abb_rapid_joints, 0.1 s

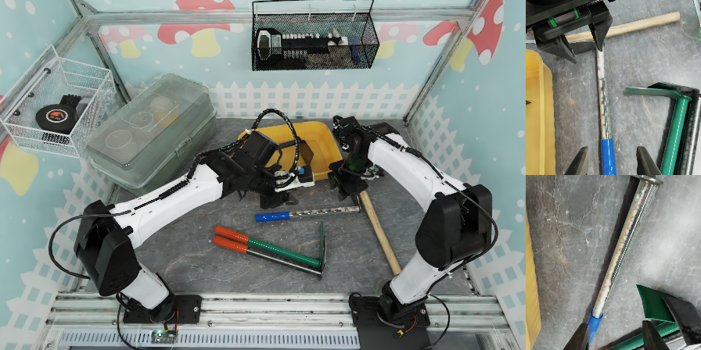R joints 19 98 84 -73 -6 85, 299 -183 138, 1 9 -100, -92 -40 -5, 37. L joints -46 90 76 -37 25 38, 244 -39 205, 10 -70 -70, -99 -3 -11, 34. Camera -123 35 829, 57 0 -82, 1 -100 0
T_ROB_R: MoveAbsJ [19.4,98.1,83.8,-72.8,-5.6,85.1], vmax, fine, tool0;
T_ROB_R: g_MoveTo 36.7;
T_ROB_L: MoveAbsJ [-45.6,89.9,76.3,-37.1,24.8,38.0], vmax, fine, tool0;
T_ROB_L: g_MoveTo 34.3;

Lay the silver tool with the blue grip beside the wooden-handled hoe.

T_ROB_R: MoveAbsJ [25.4,99.7,83.0,-70.8,-6.8,106.8], vmax, fine, tool0;
T_ROB_R: g_MoveTo 35.7;
T_ROB_L: MoveAbsJ [-40.4,81.9,64.7,-48.2,35.6,52.3], vmax, fine, tool0;
T_ROB_L: g_MoveTo 34.6;
